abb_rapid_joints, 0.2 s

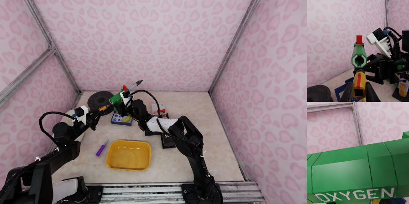R joints 44 123 83 38 -8 10, 433 155 216, 60 79 -6, 77 -60 -19, 45. L joints 10 71 21 62 49 -3, 334 229 260, 76 -64 13, -63 -77 -10, 20. Camera -105 -28 828, 66 -4 -75, -2 -100 3
T_ROB_R: MoveAbsJ [44.4,123.0,82.7,37.7,-8.1,10.3], vmax, fine, tool0;
T_ROB_R: g_MoveTo 44.8;
T_ROB_L: MoveAbsJ [9.7,70.6,20.6,62.2,49.3,-3.4], vmax, fine, tool0;
T_ROB_L: g_MoveTo 19.9;

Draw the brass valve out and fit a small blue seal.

T_ROB_R: MoveAbsJ [44.2,123.4,82.9,37.0,-8.6,10.3], vmax, fine, tool0;
T_ROB_R: g_MoveTo 0.0;
T_ROB_L: g_MoveTo 0.0;
